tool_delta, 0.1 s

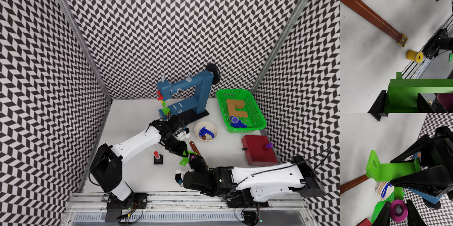R 101 689 275, -22 52 82, -37 -83 42, 26. L 58 724 306, 54 82 -20, 67 -56 -49, 36. Camera 884, -1 78 63, 100 2 0

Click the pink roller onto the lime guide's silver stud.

R493497501500496497474 L496503500498498501464
